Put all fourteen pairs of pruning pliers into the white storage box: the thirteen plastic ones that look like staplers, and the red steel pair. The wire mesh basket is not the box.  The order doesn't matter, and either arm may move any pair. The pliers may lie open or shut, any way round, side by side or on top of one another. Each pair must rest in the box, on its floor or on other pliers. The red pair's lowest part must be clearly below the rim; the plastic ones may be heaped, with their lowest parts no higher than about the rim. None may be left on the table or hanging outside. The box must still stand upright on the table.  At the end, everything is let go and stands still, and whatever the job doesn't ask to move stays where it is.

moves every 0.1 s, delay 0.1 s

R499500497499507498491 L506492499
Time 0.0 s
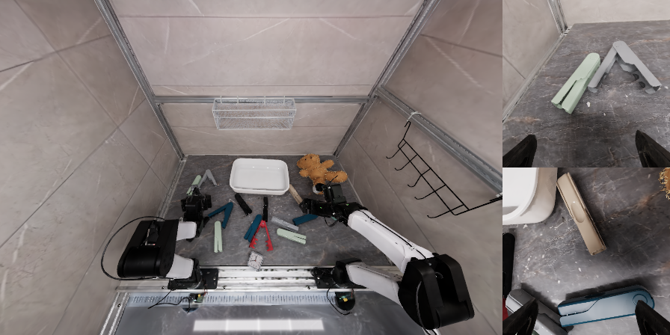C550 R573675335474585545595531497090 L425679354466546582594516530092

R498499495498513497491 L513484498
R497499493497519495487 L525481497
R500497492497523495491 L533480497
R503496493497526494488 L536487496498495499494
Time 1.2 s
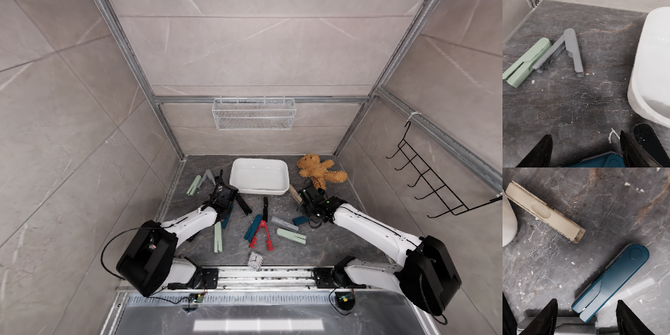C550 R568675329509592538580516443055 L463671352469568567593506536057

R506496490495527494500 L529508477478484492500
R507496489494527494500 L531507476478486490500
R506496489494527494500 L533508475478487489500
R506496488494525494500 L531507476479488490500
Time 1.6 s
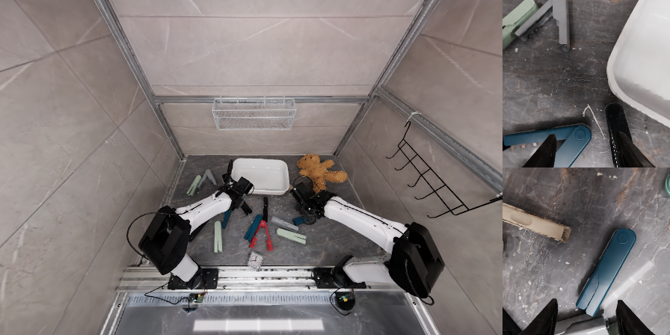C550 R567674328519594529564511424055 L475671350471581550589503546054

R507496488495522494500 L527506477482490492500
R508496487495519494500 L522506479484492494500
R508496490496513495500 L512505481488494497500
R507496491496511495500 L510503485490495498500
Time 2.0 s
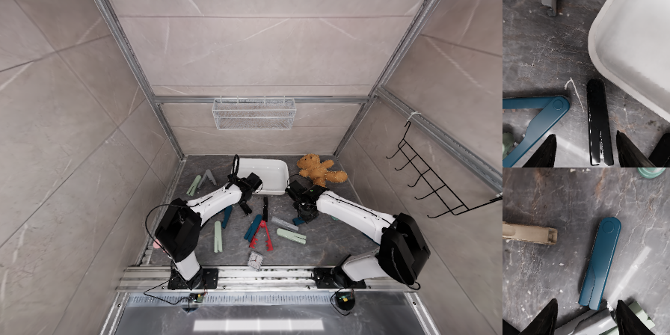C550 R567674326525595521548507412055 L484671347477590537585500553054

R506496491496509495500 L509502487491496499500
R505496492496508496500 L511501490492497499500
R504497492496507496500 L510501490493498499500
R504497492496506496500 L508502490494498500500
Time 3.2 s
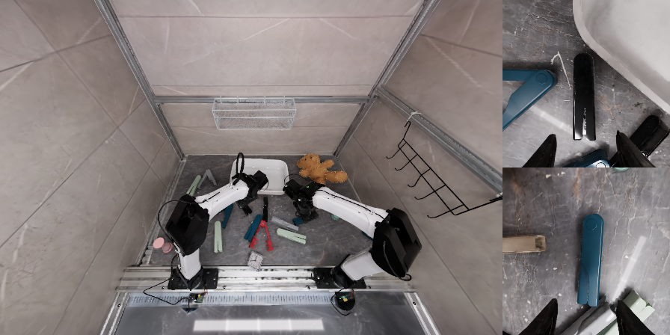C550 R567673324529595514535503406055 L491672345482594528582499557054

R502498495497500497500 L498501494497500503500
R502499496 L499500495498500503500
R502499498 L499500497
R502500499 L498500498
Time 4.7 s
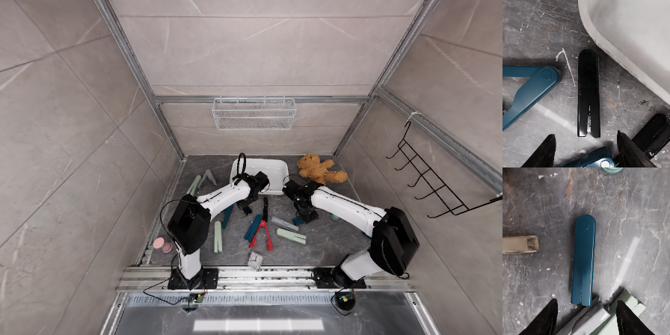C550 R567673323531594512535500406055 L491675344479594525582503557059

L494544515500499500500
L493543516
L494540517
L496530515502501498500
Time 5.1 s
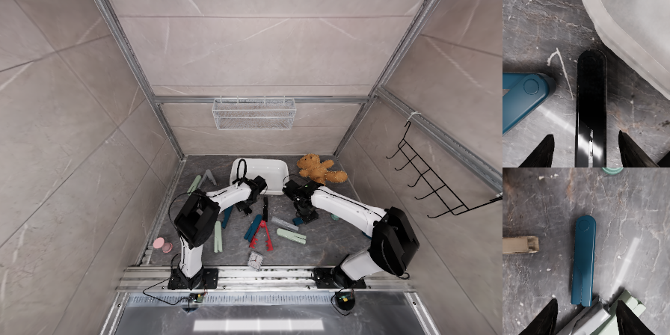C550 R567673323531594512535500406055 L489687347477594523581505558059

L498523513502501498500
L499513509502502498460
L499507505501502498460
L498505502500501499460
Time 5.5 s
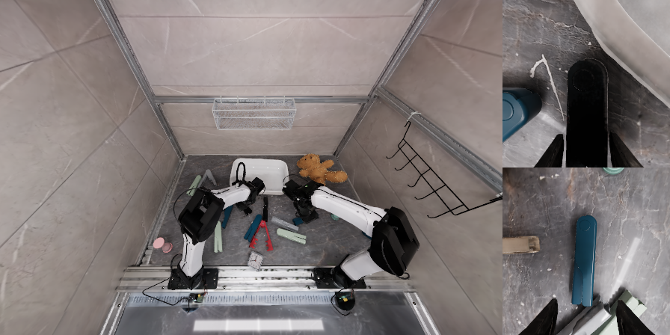C550 R567673323531594512535501406055 L489692350478594526581503558030

L498504501500501499471
L498504500500501499471
L498504500499501499471
L497493494
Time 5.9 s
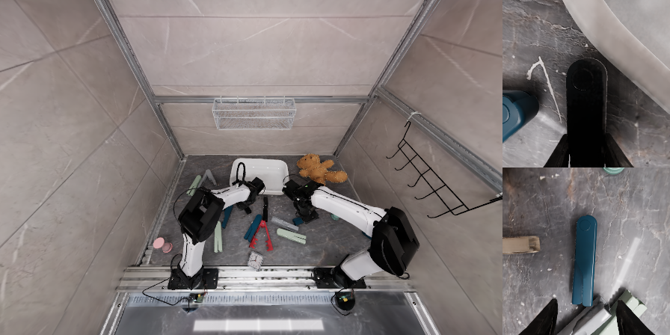C550 R567673323531594512535501406055 L489692350479594526582502558030

L496483488
L496470482
L497456479499502499490
L500445482501505498490
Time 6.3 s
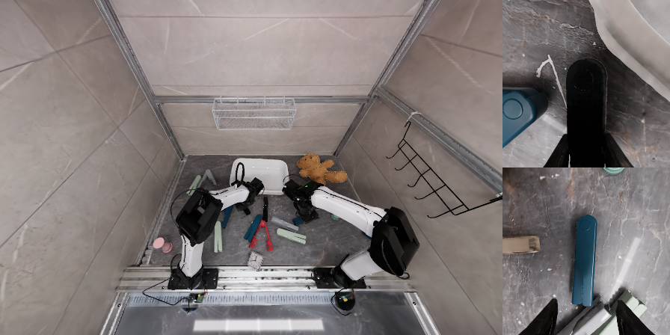C550 R567673323531594512535501406055 L487688348478594525582504557030

L501441485501507498490
L503442491500511499490
L505442497500513499490
L505444506499514499490
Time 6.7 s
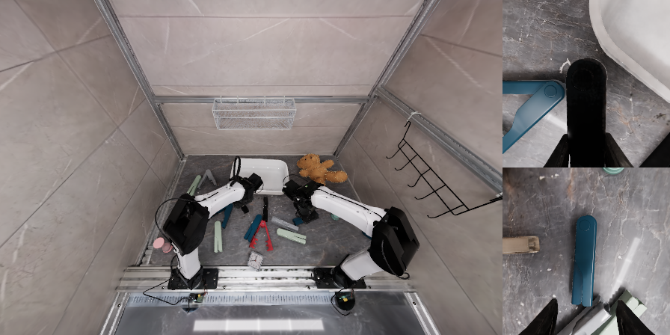C550 R567673323531594512535500406055 L486674346480594528586503552030

L502447513499515499490
L501452521499515499490
L498459526498516499490
L498468529497516500490
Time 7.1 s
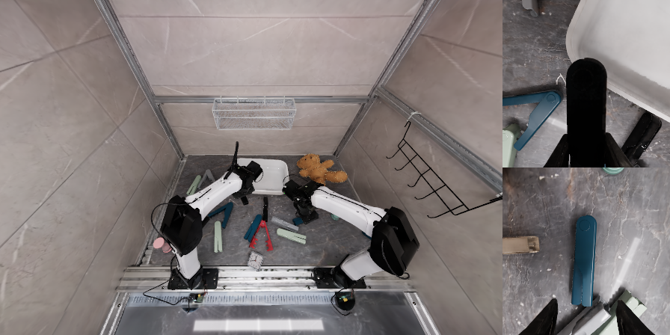C550 R567673323531594512535500406055 L486658355486594533592500539030

L500476530496518501490
L501484532496518501490
L501488534497518500490
L501496536497518500490
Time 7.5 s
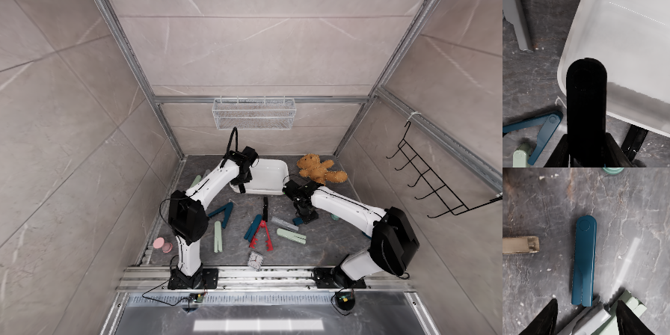C550 R567673323531594512535500406055 L485654366489594533596502527030

L502502537498518499490
L504509536498518499490
L505513535498518498490
L506515532499517498490
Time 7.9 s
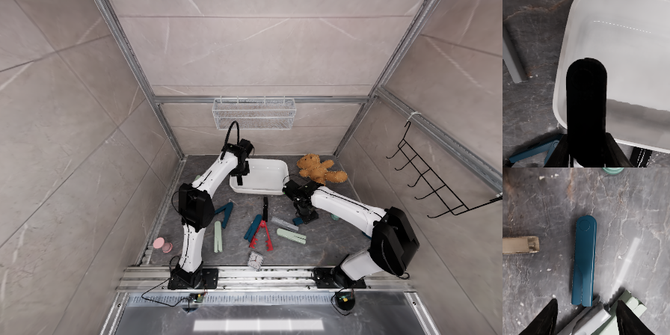C550 R567673323531594512535500406055 L484658379492595531599504513030

L507513528500515497490
L508510523501512497490
L510501518503509496490
L510498517504507496490
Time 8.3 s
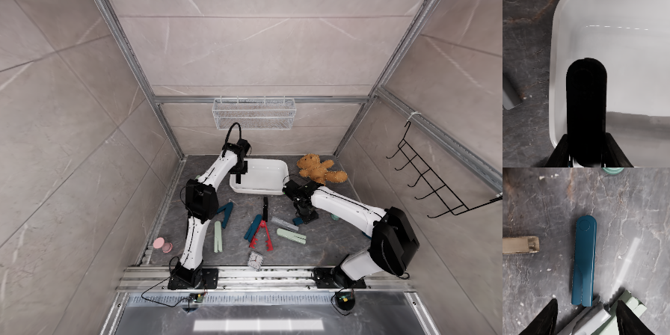C550 R567673323531594512535500406055 L483665385494596528600505501030

L510497516504506496490
L509498517504505495490
L508500516504504496490
L507499514503504496490
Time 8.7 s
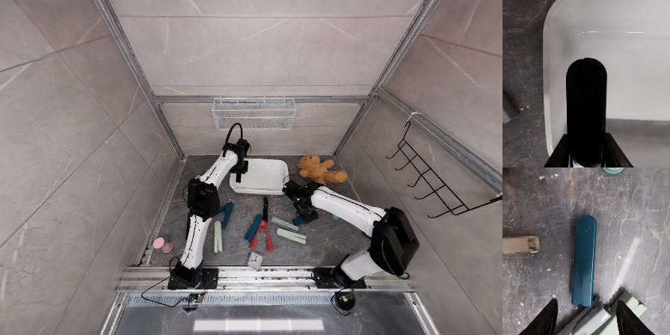C550 R567673323531594512535500406055 L483668388496596529600505497030

L508498514504504496490
L509497514504504495490
L508497513504503496490
L508496512503502496490
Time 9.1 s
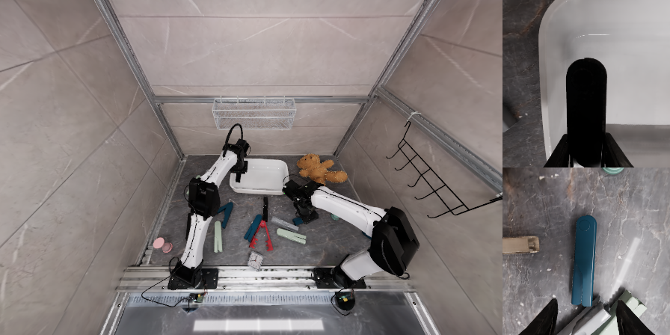C550 R567673323531594512535500406055 L483669390497596529600505494030

L509494510503502496490
L508492508503502496490
L508491505503501496490
L507491505503501496490
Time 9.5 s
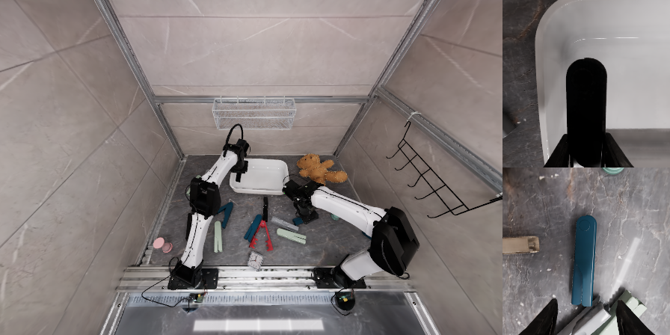C550 R567673323531594512535500406055 L483670391497596529600505493030

L507491505503501496490
L507491505503501496490
L505492505503500497490
L503494503
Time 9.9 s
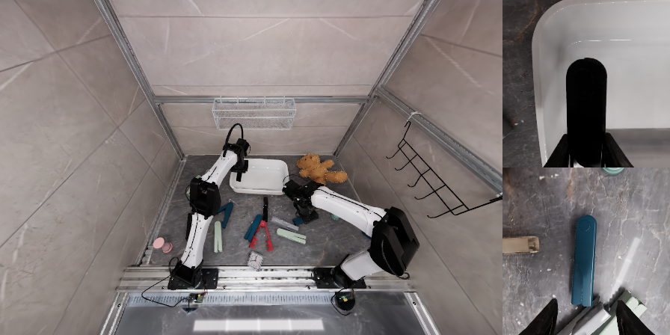C550 R567673323531594512535500406055 L485669392500595531600502493030

L502497501
L501498500
hold
hold
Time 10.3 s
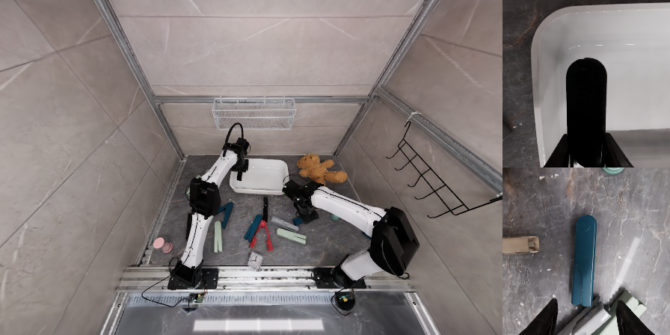C550 R567673323531594512535500406055 L485669392501595532600501493030

hold
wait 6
L499498500
L499497500
L500497500
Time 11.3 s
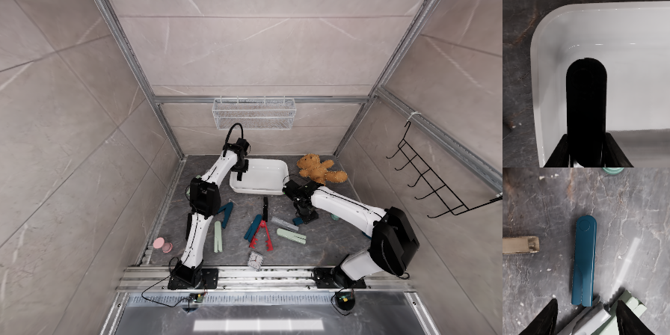C550 R567673323531594512535500406055 L485669392501595531600501493030

R503511503500502500500 L499508499
R507523506500503500500 L497520499
R511535509501505500500 L496531499500501500490
R512541512501506500500 L499535503
R510541514502504501500 L500531508504502499490
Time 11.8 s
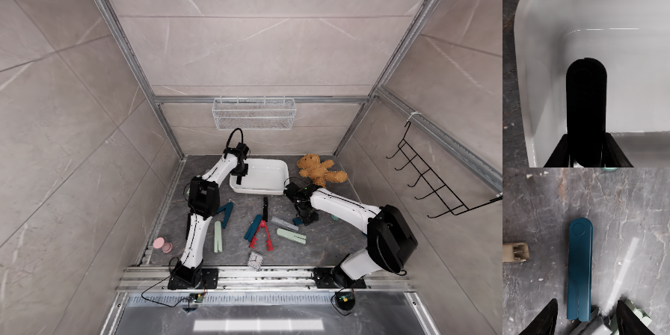C550 R571682323533594509531498405055 L484679389500596527600502493030

R508539515503501502500 L501528510505502498490
R506531513504500502500 L501518511506502498490
R503523512504499502500 L501513511505501499490
R500513511503499502460 L500505510504501499514
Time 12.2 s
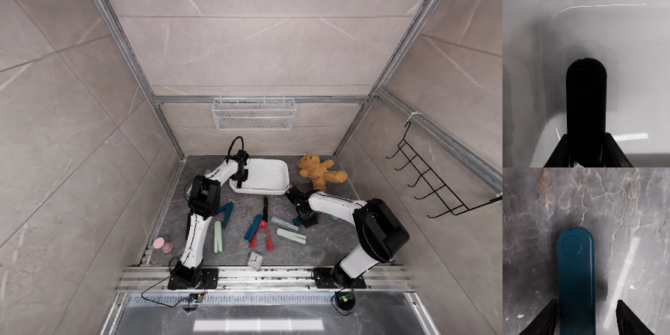C550 R574693325532594509529499404046 L484688390501595530600502492030

R499507510503499501460 L500501508503501499511
R499504507501499500464 L499502505502501500510
R500504504500499500471 L498503502
R500504503500499500471 L497504501
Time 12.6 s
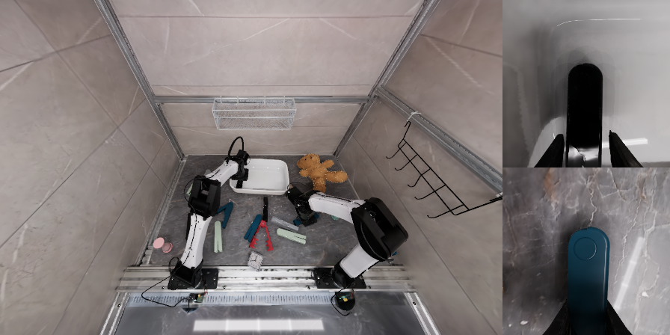C550 R574693326532594511529501404030 L485688391502595532600501493040

R500504503500499500471 L497503500
R500494503 L497490498
R500484503 L497478496
R500472502 L497464493
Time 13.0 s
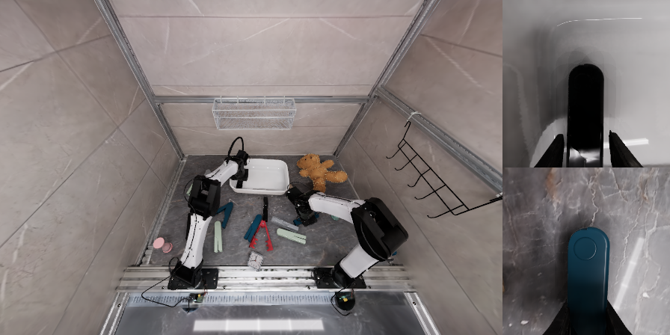C550 R574693326532594511530501405030 L484688391501595532600501492040

R499461502 L498452491
R499453501500495500490 L498445487
R500450499500491500490 L497446482501498500500
R500451501500488500490 L495455472
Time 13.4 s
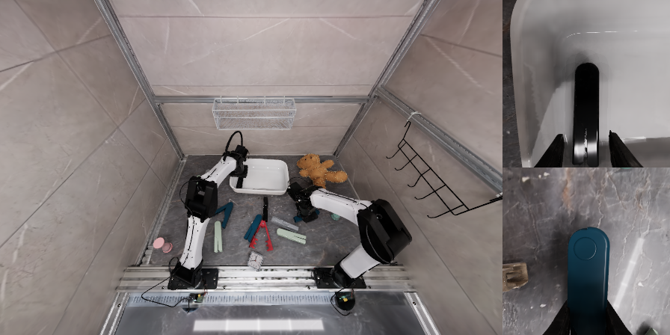C550 R573683328531594513533502406030 L483673389502594534600501492040

R498453504499486499490 L493462467500497501500
R495458512499484499490 L491474459499496501506
R492462518499483499490 L491483454499496502506
R490469522499483498490 L493492453500496502506
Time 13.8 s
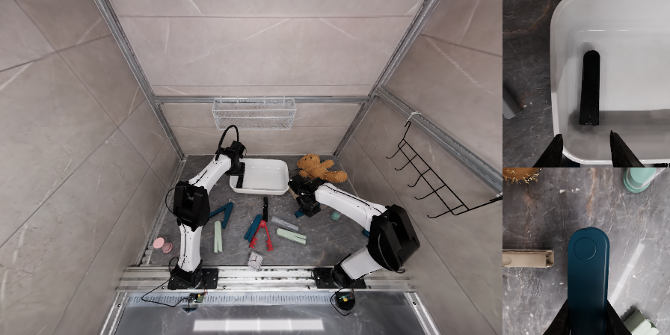C550 R571672333527595517546503411029 L480662378502594535600500495046

R489477525498482498490 L494496456501495501500
R488483527498482498490 L494500460503495500500
R487484529499481498490 L493502464505495500500
R486482530500481499490 L493505464505495500500
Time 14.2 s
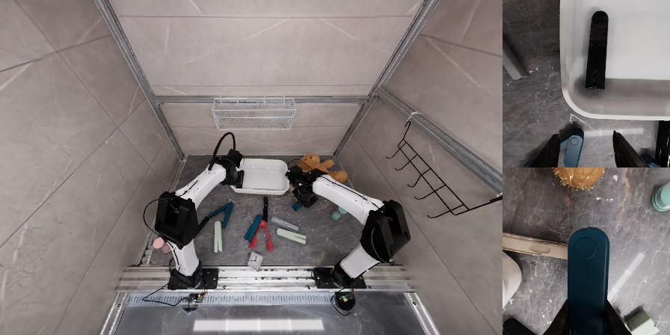C550 R567667342526594521560501420029 L476662362500594534600501498048

R485481531500480499490 L494506465506494500500
R484481531500480500490 L494507466506494500506
R484482532500480500490 L494508466506494500506
R483482531499480500490 L493508466505494500500
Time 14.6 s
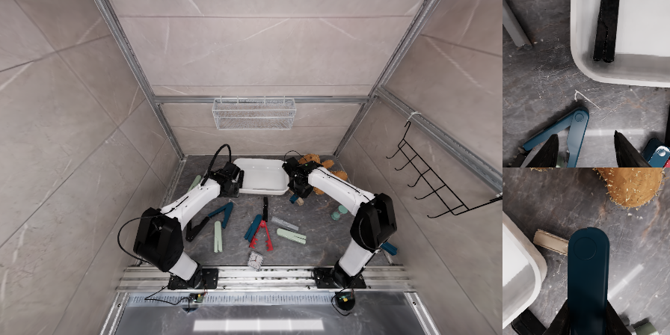C550 R562663354522594526575500434029 L472666346498593538600501502053

R482483531499480501490 L493508466505494500500
R481483530499480501490 L492508466505494501500
R481483529499479502490 L491509465505494501500
R480483529499479502490 L491510464505494501500
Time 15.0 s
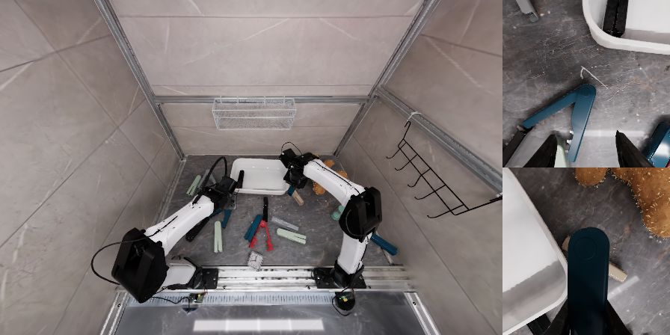C550 R557660365518594529586499450029 L470668333497591541600501505053

R480483529499480502490 L490510463504494501500
R480487529499480502490 L490510463504493501500
R480490529498480502490 L489510463503493501500
R481499527498481502490 L487512462503493502500
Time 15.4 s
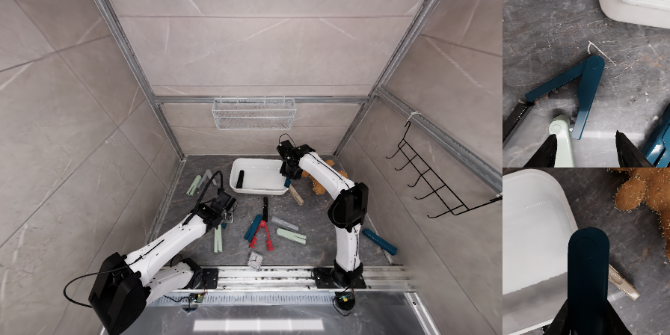C550 R552658375513594532593499464029 L468671322497589545600499508053

R481505527498481502490 L485513459502493503500
R486504515498486502490 L487510471500494504500
R487506512499487502490 L486510473499493504500
R488505510500489503490 L485509475499493505500
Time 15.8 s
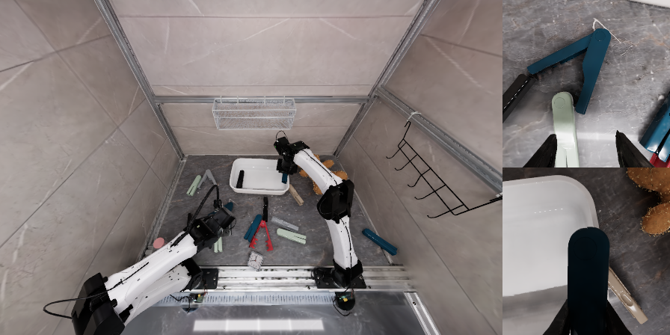C550 R549663382510595530597497478029 L466673313497588548599497511053

R487505513501489504490 L485511471499494505500
R488502513502492505490 L486508479499495505500
R488501513503493505490 L486508483499495505500
R488499513504494505490 L486508485499495506500
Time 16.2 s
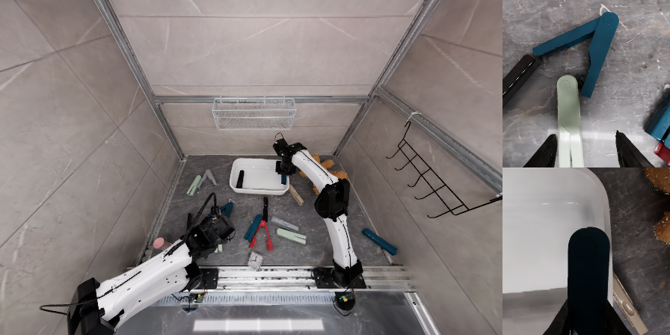C550 R548667384508596528599496487029 L464675306497588548599497513053

R488498513504495505490 L487508484499496506500
R489500512503496505490 L487506486499496506500
R489501511503496505490 L487505488499496506500
R490498511503496505490 L488505488500497506500
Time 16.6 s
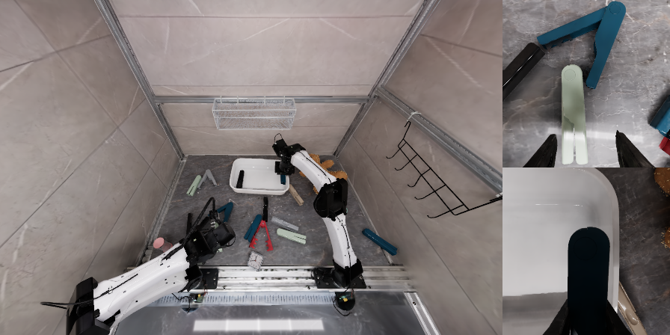C550 R547670385507596528599496490029 L464676302496588548599497514053

R490496511504496505490 L488506488500497506500
R490497510504496505490 L487506488500497506500
R490496509503497505490 L487505492499496506500
R491496507503498505490 L488503495499497506500
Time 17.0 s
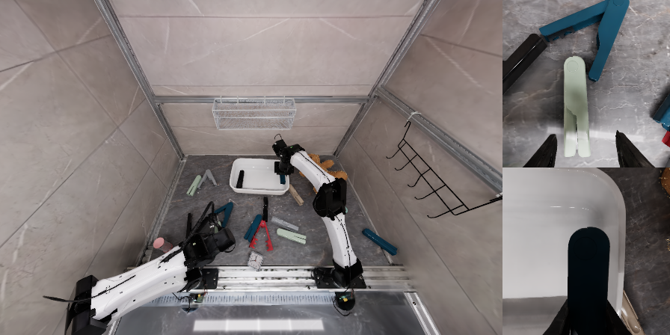C550 R546670387505595530600497493029 L463677299496587548599497515053

R492496505502499504490 L489503497500498506500
R492495505502499504490 L490503498500498506500
R493495505502499504490 L491502498500499506500
R493494505502499504490 L491502498500499506500
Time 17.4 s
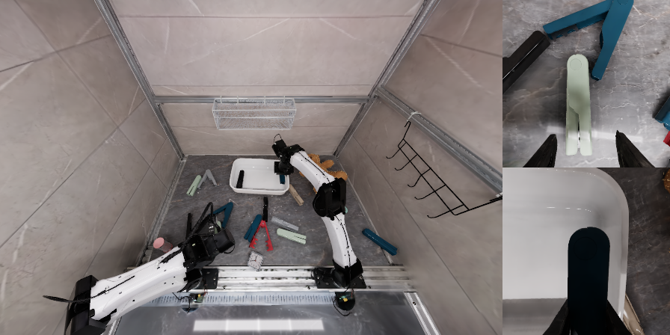C550 R546671387505595530600497493030 L462677299495587548599497516053

R493493505503499504490 L492502498499499505500
R495493504503500503490 L495502499500499504500
R497495503502500502490 L497501499
R498496501
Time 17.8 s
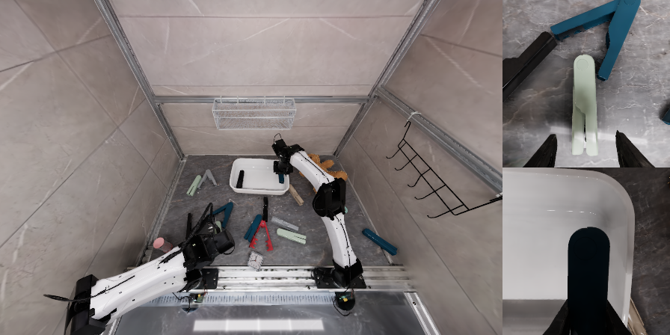C550 R545670388502595531600500494030 L461677299491587549599501517053

R499496500
R500496500
R500496500
R500496500
R500497500
R500497500
R500497500
R500497500
R500497500
R500498500
R500498499
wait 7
R501510498 L499509504499501499500
R501521497 L498519508
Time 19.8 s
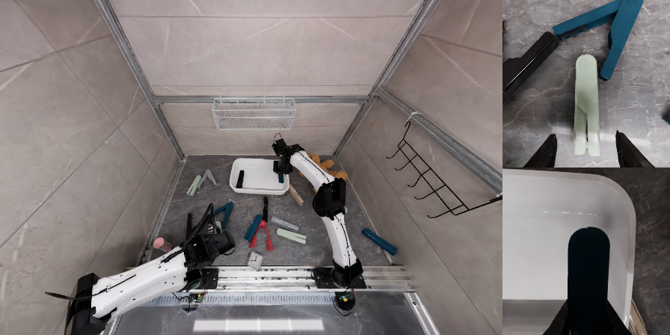C550 R544670388502595532600500494030 L460677299491587549599501517053

R501534497 L498528512
R499540501501499501490 L502531515500503498500
R498540505 L507528518500504497500
R496536507503499502490 L509524520501505495500
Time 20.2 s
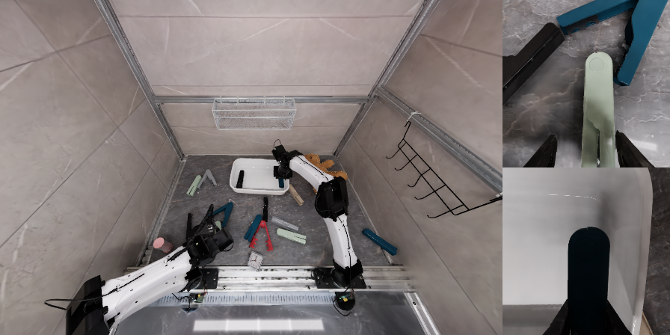C550 R546682385503596528600498494030 L457687302487587547598505519053

R495525508504499502490 L511518518502505495500
R495520508503499502490 L505519509499505497500
R496515505502499502514 L509507508501504496460
R497512503500499501511 L510500509502503495460
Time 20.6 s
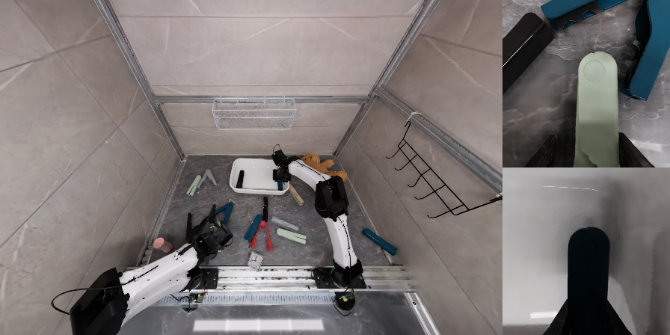C550 R545687387501594533600501494035 L457693305488588547599504517033

R498512500499499500510 L508499506502502496465
R499512498 L506500504501501497471
R499512498 L504500503500501497471
R500512498 L504500502500501498471
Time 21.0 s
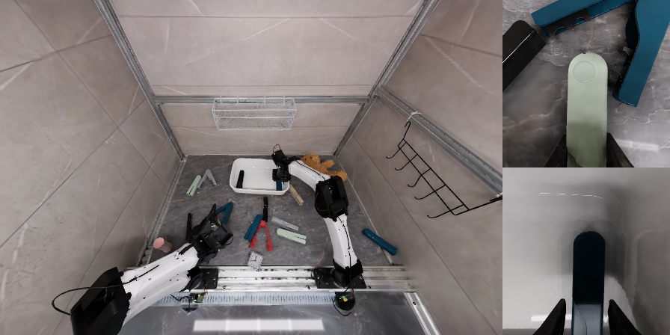C550 R545687388501594534600501494040 L458693306490587548599503516030

R500500495 L503492502
R500488492 L502484501
R501474489 L502474501
R501460489 L503465503
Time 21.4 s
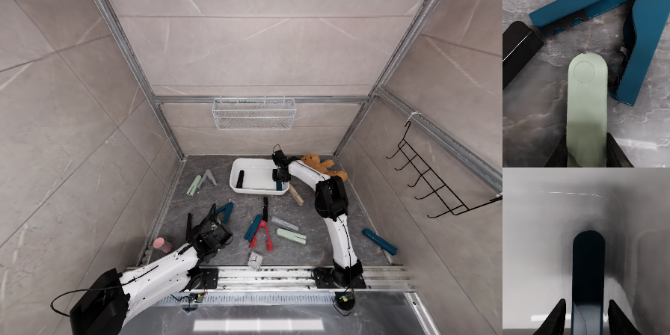C550 R545686386502595531600500494040 L459689307492587548599501515030

R502447488501505501500 L502463504
R503440486502510502500 L500465503
R507442481502515501500 L500468504498501502490
R510447477501517500500 L501469507498501502490
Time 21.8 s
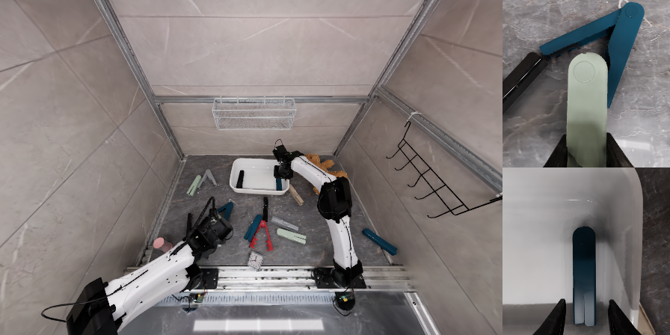C550 R546672385502594533599503488040 L461680309493587549599500515030

R516455472500519499500 L502471510498502501490
R520459469500520499500 L504472513498502501490
R525463467501522499505 L506474516498503501490
R528467465502523499505 L509474518498503501490
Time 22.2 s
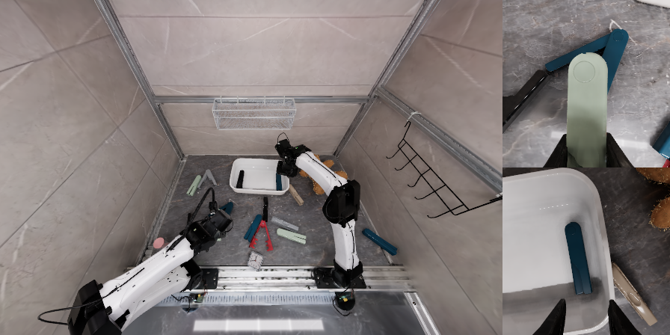C550 R550658376507594534595505468043 L463671314493587549599501514030

R532476462501523498505 L510476520499503501490
R533481462501523498500 L510477522499503500490
R535487463501524498500 L510479523499503500490
R537490464502525497500 L511480524499503500490
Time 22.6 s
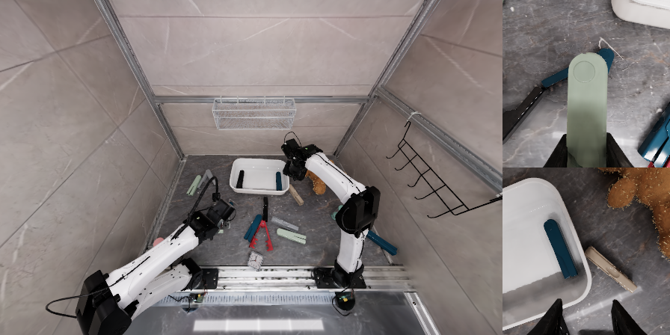C550 R558652365513593533586506449047 L466665321493587548599501512030

R538493465502525497500 L513481525500504500490
R540495465503526497500 L513482526500504500490
R541497466503527497500 L513482527500503500490
R542497466503527497500 L514482529501503499490
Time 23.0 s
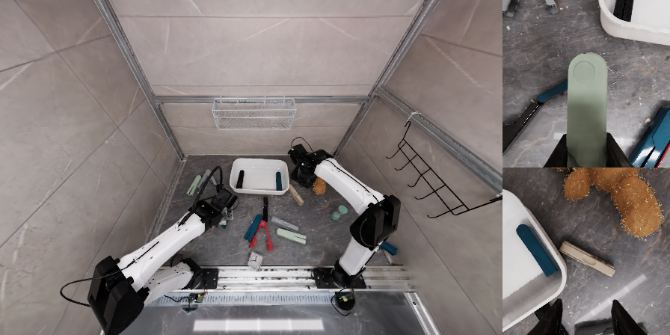C550 R567652355520593531574507433047 L469662328493588547599502510030

R541497467503527497506 L514482529501503499490
R541498465503527496506 L514482529501503499490
R541498464502527496505 L514482529501503499490
R540498463502527495500 L514483529501503499490
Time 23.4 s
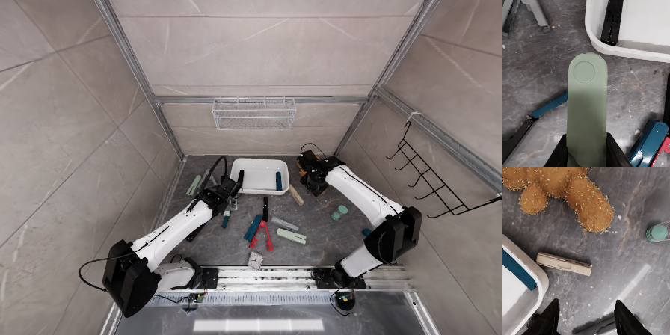C550 R577651345527592529555509417053 L473658337494588548600502507030

R541498463502527495500 L513484528500503499490
R541499462501527494500 L513486528500503499490
R542499461501526494500 L513487529500503499490
R541499461500526494500 L513489528500503499490
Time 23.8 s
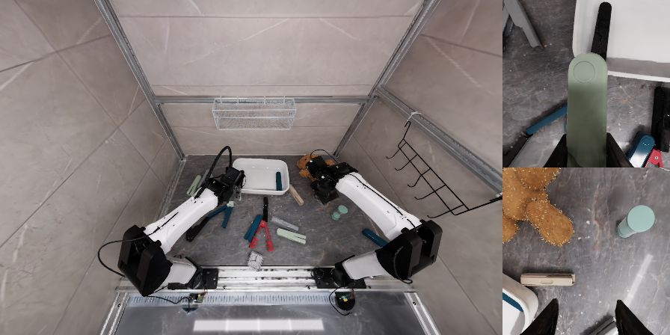C550 R587651336534591524533512406054 L477654347496588548600502505030

R541499460500526494500 L513491529
R541499460499526494500 L514492529500503499490
R541500460499526493500 L514494529500503500490
R541501460498525493500 L513496529500503500490
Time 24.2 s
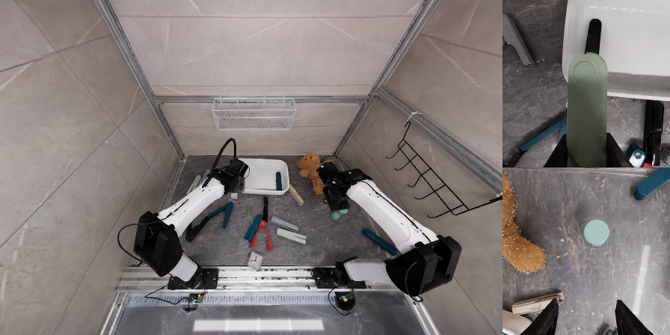C550 R599652325541590516505515401054 L482653357497587548600502502030

R541504461498524493500 L513498529
R542506462497524493500 L513499529499503499490
R542508464497523493500 L513501529
R541510467497522493500 L513502529
